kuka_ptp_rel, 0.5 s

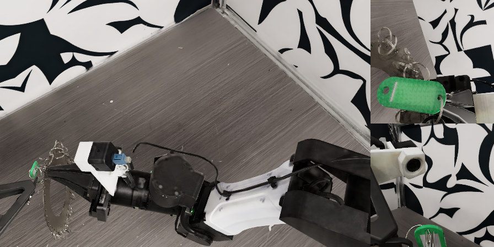R joints 32 115 54 71 -12 3, 432 23 223, 69 70 17, 71 -70 -2, 3. L joints -9 108 81 -9 66 -36, 428 74 234, 16 -95 -26, -29 -29 91, 17. Camera 136 -4 753, 41 -30 -86, -59 -81 0

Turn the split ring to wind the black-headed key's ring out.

R: PTP_REL {A1 0.09, A2 0.13, A3 -0.11, A4 0.25, A5 -0.06, A6 -0.10}
R: GRIP(0.0)
L: PTP_REL {A1 0.07, A2 -0.02, A3 0.26, A4 -0.56, A5 0.05, A6 0.28}
L: GRIP(9.5)
